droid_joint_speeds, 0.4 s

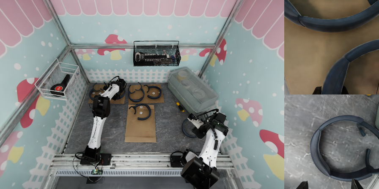R joints -38 55 49 -67 -20 -76, 178 -370 144, 42 10 -90, 61 -77 19, 48. L joints -13 144 124 -63 -33 -80, 516 283 34, 21 51 -83, 94 -34 3, 20. Camera -151 -6 914, 63 1 -78, 2 -100 1

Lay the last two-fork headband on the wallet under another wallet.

[0.01, 0.00, 0.00, 0.01, 0.01, 0.01, 0.49, 0.00, 0.02, 0.04, -0.03, 0.01, -0.01, 1.00]
